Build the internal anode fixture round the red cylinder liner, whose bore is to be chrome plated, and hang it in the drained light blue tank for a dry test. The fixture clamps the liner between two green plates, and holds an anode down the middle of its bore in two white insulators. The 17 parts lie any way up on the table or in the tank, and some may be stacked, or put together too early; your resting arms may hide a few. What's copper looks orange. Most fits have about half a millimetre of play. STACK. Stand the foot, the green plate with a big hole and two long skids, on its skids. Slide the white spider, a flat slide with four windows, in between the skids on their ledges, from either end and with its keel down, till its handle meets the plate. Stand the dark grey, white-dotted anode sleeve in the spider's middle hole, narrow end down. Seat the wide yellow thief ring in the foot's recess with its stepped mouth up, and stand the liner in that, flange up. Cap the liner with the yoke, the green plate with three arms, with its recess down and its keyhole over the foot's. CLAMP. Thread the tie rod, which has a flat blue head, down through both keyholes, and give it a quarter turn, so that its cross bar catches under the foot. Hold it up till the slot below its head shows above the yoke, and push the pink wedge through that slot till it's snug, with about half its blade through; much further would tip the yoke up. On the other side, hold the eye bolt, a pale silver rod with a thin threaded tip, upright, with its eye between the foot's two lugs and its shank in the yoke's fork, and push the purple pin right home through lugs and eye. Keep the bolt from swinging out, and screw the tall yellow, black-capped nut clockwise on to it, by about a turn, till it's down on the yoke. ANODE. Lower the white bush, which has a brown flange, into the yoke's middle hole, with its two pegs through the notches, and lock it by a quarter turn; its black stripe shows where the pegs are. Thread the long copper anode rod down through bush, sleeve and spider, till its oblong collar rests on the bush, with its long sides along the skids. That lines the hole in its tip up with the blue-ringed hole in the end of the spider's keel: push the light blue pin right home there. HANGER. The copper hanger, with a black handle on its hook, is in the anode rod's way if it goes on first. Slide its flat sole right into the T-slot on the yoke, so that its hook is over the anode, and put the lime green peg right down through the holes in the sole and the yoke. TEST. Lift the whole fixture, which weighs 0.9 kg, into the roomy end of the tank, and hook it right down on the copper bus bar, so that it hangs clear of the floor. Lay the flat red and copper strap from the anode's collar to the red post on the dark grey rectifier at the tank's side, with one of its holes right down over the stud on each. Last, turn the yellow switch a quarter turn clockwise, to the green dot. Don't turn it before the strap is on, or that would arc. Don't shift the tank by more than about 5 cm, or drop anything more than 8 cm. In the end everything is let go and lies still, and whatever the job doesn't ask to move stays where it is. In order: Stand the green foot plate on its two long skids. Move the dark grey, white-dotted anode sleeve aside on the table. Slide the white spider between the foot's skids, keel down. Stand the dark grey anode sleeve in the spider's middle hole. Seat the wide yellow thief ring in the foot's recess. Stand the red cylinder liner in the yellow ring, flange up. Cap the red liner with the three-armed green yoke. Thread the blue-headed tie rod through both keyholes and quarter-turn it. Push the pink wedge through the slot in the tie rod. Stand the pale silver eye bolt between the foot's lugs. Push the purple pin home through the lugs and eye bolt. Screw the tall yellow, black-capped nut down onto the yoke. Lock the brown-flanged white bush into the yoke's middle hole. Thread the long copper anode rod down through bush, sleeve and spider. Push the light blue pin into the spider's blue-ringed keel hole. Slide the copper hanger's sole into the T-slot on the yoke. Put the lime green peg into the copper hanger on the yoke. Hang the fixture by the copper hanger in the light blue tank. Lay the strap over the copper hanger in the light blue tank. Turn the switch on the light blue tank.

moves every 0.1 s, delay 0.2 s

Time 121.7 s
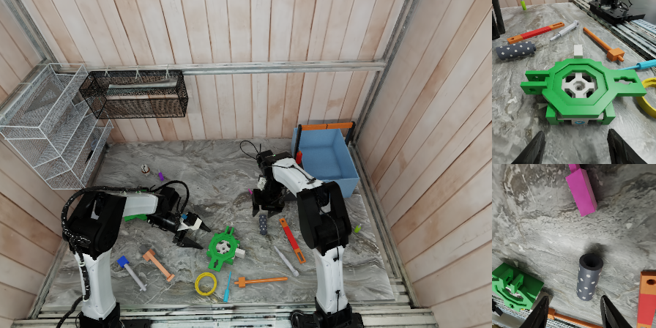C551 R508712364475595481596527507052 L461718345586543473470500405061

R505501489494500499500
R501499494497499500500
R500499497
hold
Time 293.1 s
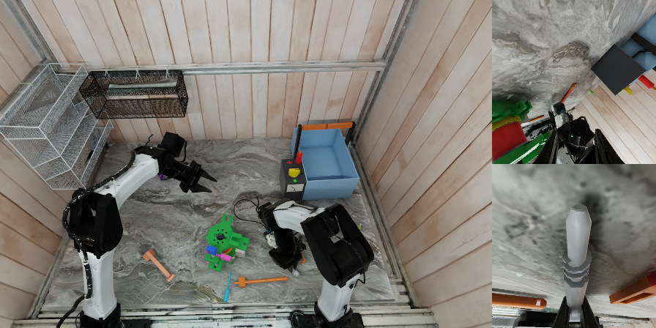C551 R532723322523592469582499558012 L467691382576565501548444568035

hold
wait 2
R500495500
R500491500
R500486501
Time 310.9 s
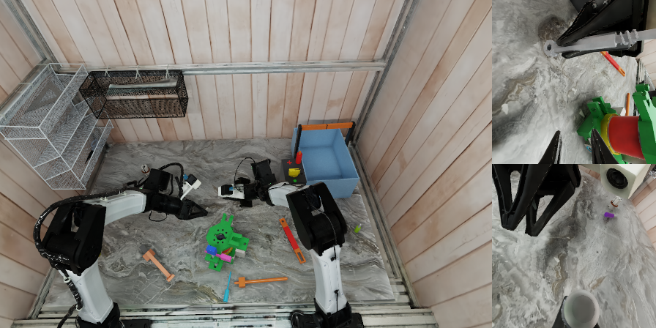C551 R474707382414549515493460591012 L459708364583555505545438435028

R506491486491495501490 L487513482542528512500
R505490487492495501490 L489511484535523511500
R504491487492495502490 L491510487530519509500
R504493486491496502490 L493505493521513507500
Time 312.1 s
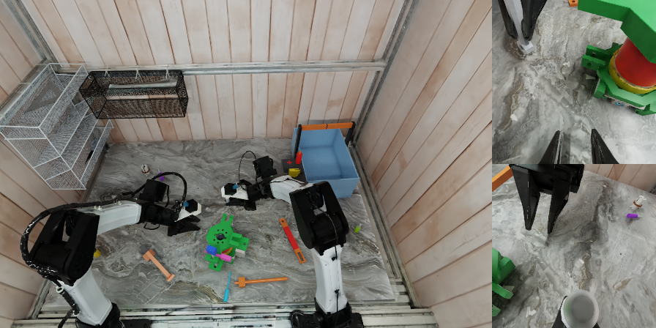C551 R477706374414551498484477596012 L453714357576564509512499401028

R505508486487496502490
R506510485487497502490
R506511484486497502490
R506511483486497502490
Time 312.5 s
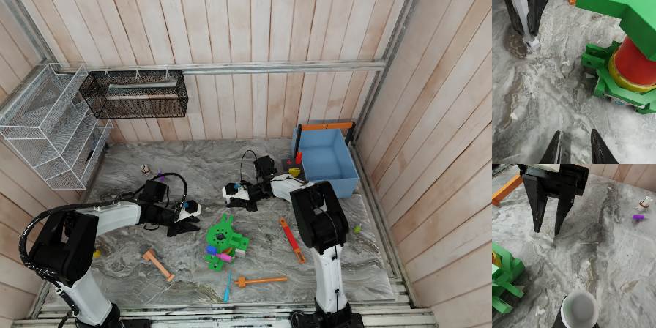C551 R477706373414550493481482597012 L453714356576565509512500401028

R505511483485497502490
R505511484485497502490
R505509484485497502490
R505508484486497502490
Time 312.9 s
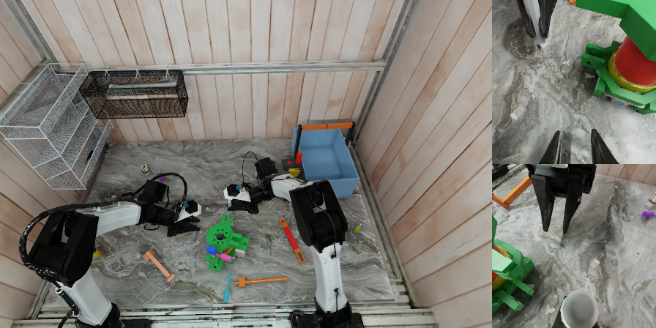C551 R478708370414550488479489597012 L453714356576565509512500401028

R505508483485498503490
R505508481485498503490
R505509480484498503490
R504509478485498503490
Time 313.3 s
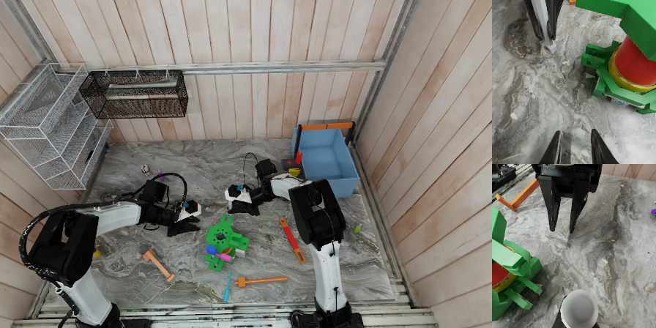C551 R479709368414548483478494597012 L453714356576565509512500401028

R502509475485498502490
R502508478487499502490
R502508480488499502490
R502505485489499502490
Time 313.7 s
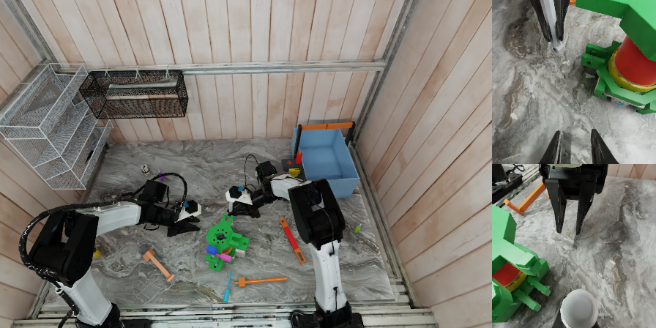C551 R479710365414546480477499597012 L453714356576565509512500401028

R502503487490499502490
R501503487491499502490
R501503487491499501490
R501504489492499501490
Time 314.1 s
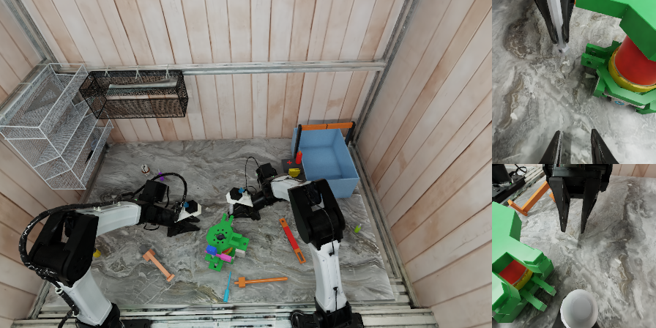C551 R480710364413545478476501597012 L453714356576565509512500401028

R502505491493500500490
R501505493495500500490
R501504496
hold
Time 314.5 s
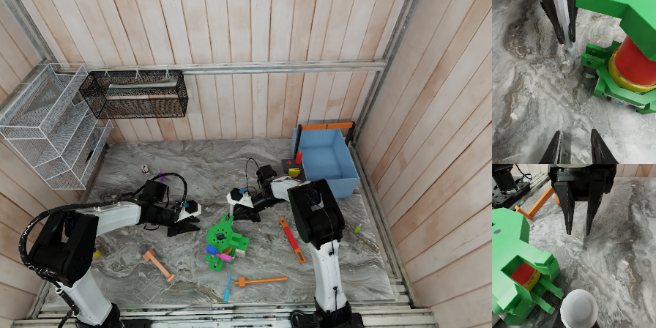C551 R480710362413543475476506597012 L453714356576565509512500401028

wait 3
R499500500
R499501498
R498501497
R498500496
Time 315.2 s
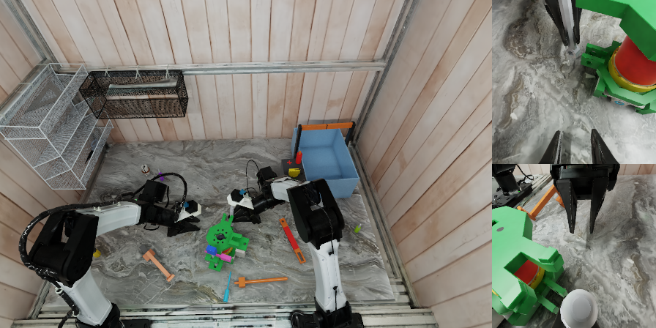C551 R480711361413542474476509597012 L453714356576565509512500401028

R498498497
R497495497
R496493498503500500490
R496492498504500501490
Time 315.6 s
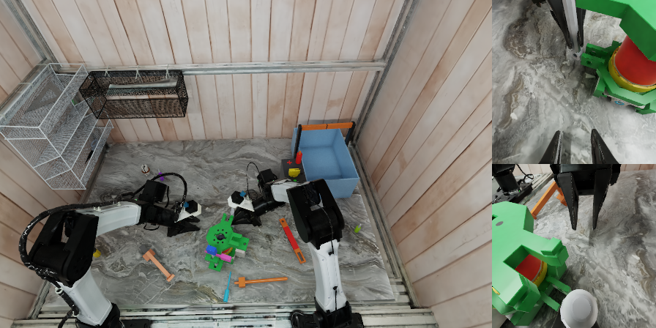C551 R480713359413542474477511597012 L453714356576565509512500401028

R496491498504500501490
R497490497504499501490
R498488497504499500490
R499487497504499500490
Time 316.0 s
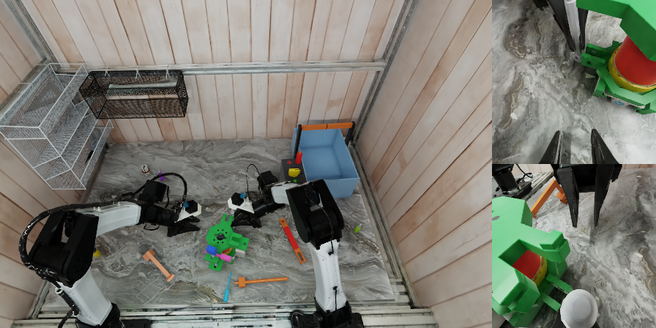C551 R480714359413542475477512597012 L453714356576565509512500401028

R500487496504496500490
R500487496504493500490
R500487496503488500490
R499490497502485500490
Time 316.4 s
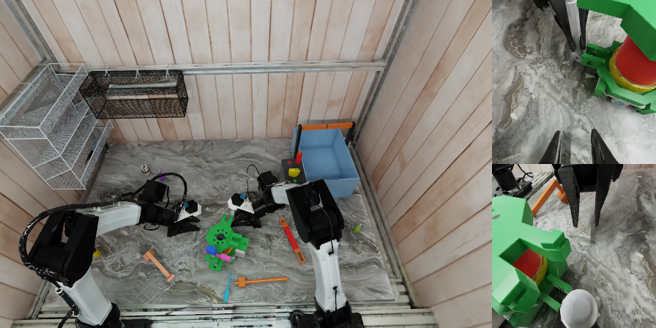C551 R480714358413542474476511597012 L453714356576565509512500401028

R498497494501482500490
R499500488499481499490
R500499484499484499490
R501496484500487498490
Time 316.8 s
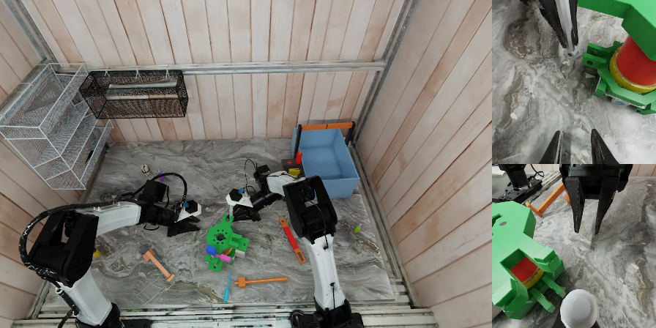C551 R479712361417542465464507593012 L453714356576565509512500401028

R503496485501491497490
R503498490501494497490
R503501493501496497490
R503502495501497496490
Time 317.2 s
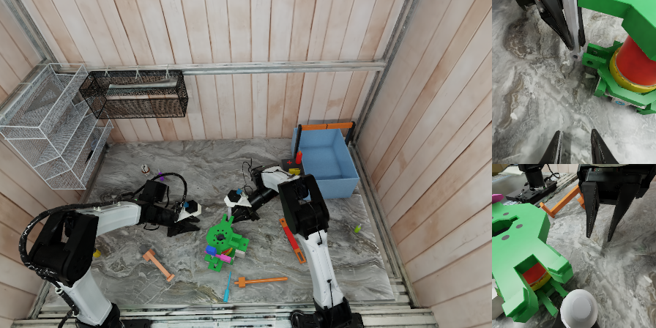C551 R478711358420541456455507589012 L453714356576565509512500401028

R503502495500497496490
R502501495500498496490
R502501496499498497490
R501501496
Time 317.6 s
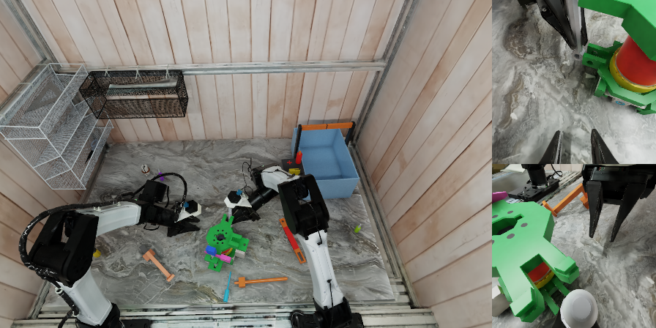C551 R479711358421542455453506588012 L453714356576565509512500401028

R500500497
R499501497
hold
R500501503
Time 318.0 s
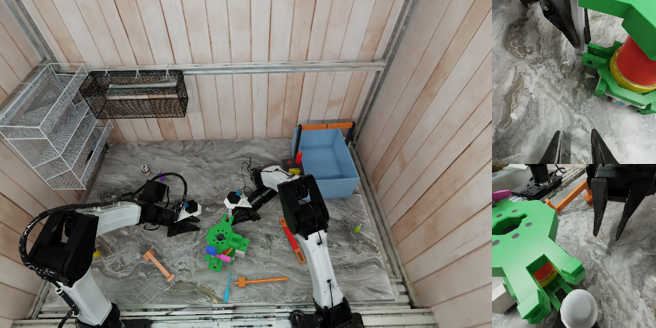C551 R479711357423544453452508587012 L453714356576565509512500401028

R501501504
R501501504
R500500504
R500500503
R499500503
R499500503
R500500503
R500500503
R500500502
R500499502
R500499502
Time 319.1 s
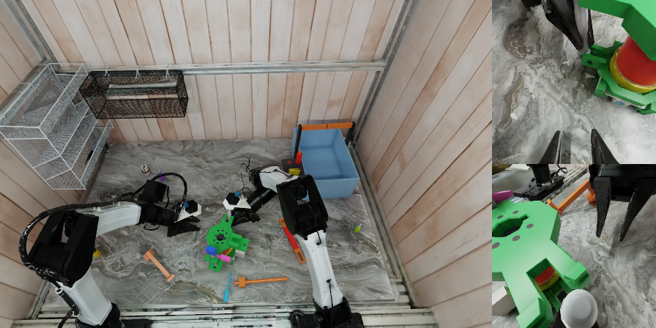C551 R479711356424544453451509587012 L453714356576565509512500401028

R500499502
hold
hold
hold
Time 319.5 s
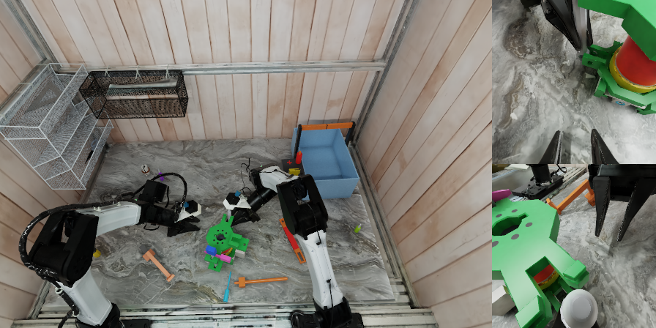C551 R479711356423544453451508587012 L453714356576565509512500401028

hold
R499498499501501501490
R499498497503502501490
R499498495503501501490
R498494494503501500490
R499493494505500499490
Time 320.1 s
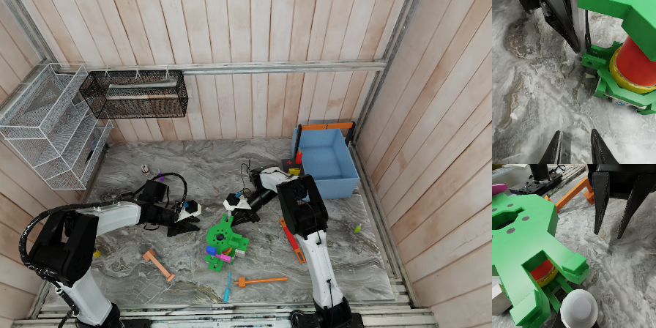C551 R479713356423544454452507588012 L453714356576565509512500401028

R498493493505500498490
R499493492505499498490
R498494491505499497490
R498494490505499497490
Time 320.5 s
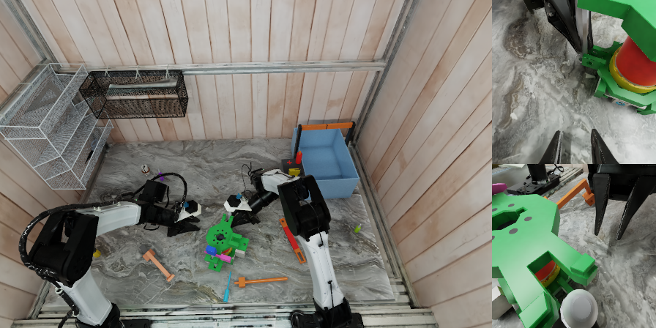C551 R479713356421543457454504588012 L453714356576565509512500401028

R497494489505499496490
R497494489505498496490
R496494488505498496490
R497494488504498496490
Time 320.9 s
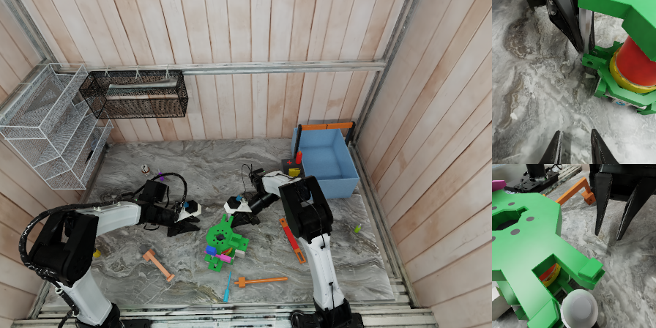C551 R479713356421545459455501589012 L453714356576565509512500401028

R497494488502498497490
R497494489501498497490
R497494489501498498490
R497494489501498498490
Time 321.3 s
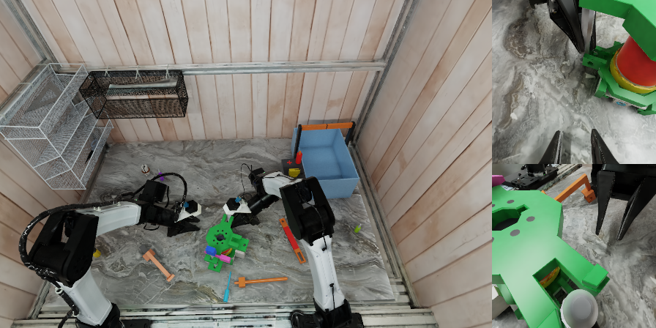C551 R479713355421548461455499589012 L453714356576565509512500401028

R497494489501498498490
R497494490500498498490
R498494494
R501496500
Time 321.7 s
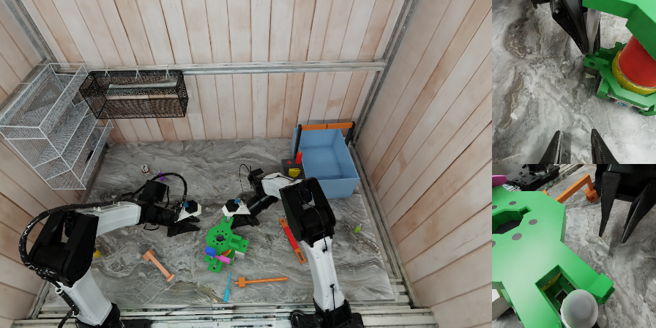C551 R478712353422549460453498588012 L453714356576565509512500401028

R503498502
R503499502
R502500502
R502500501
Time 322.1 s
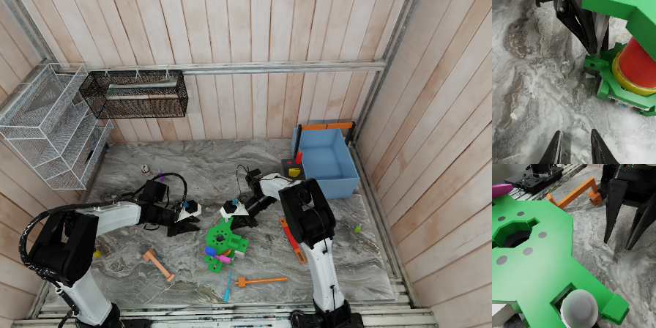C551 R477711352423549459452499588012 L453714356576565509512500401028

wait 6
L494500508500493500509
L488499516501486500509
L483499524502479500505
L478497533504474500500
L474496541505470501500
L473496544506468501500
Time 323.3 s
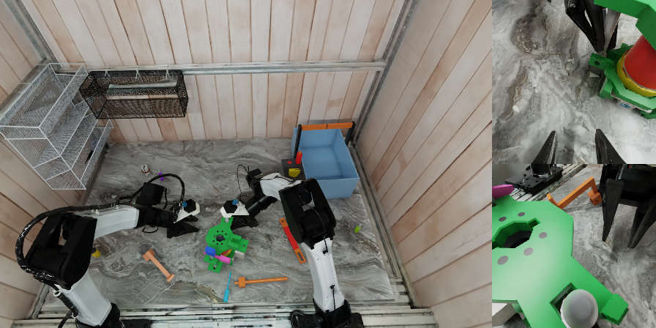C551 R477711352423549459453499588012 L451715357575564515522498402036

L471495547507466501500
L470494548507464501500
L466492552508461501500
L464490555509459500500
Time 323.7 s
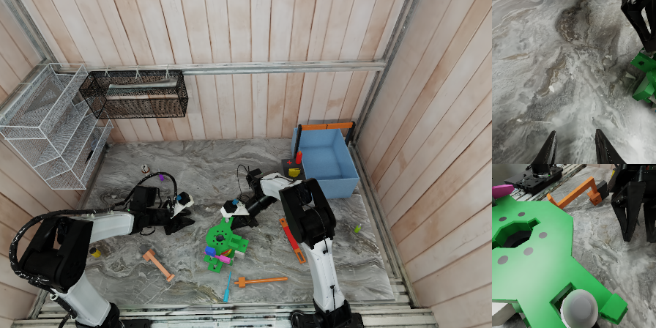C551 R477711352423549459453499588012 L445715366568564536547499412036

L460489557509456500500
L457489558509454500500
L453492559509451500500
L452495560508449500500
